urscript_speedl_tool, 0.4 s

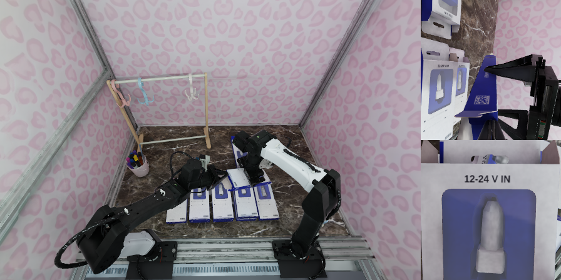R 170 707 379, 0 100 -2, 33 -2 -94, 89. L 63 674 371, 85 34 40, 32 -94 11, 0. Camera 876, 0 77 64, 100 0 0

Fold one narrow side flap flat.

speedl(in_tool([0.091, -0.024, -0.002, 0.00, -0.01, 0.28]), a=5) # right
rq_move(28) # right
speedl(in_tool([-0.032, 0.024, 0.007, -0.10, -0.07, 0.08]), a=5) # left
rq_move(255) # left
